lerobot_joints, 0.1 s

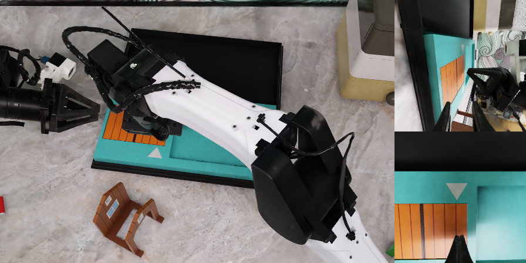R joints 49 144 130 -66 16 55, 380 67 57, 34 -5 -94, -12 -99 1, 0. L joints 8 132 85 -56 72 17, 396 197 69, 6 -95 -30, -4 -30 95, 24. Camera -24 -11 731, 50 1 -87, 1 -100 -1
{"right_j1.pos": 48.9, "right_j2.pos": 143.9, "right_j3.pos": 129.9, "right_j4.pos": -65.5, "right_j5.pos": 16.4, "right_j6.pos": 54.8, "right_grip.pos": 0, "left_j1.pos": 8.1, "left_j2.pos": 131.9, "left_j3.pos": 84.5, "left_j4.pos": -55.7, "left_j5.pos": 71.8, "left_j6.pos": 16.8, "left_grip.pos": 26}

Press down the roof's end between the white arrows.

{"right_j1.pos": 48.8, "right_j2.pos": 144.4, "right_j3.pos": 127.6, "right_j4.pos": -62.7, "right_j5.pos": 16.2, "right_j6.pos": 54.7, "right_grip.pos": 0, "left_j1.pos": 8.1, "left_j2.pos": 131.9, "left_j3.pos": 84.5, "left_j4.pos": -55.7, "left_j5.pos": 71.8, "left_j6.pos": 16.8, "left_grip.pos": 25}
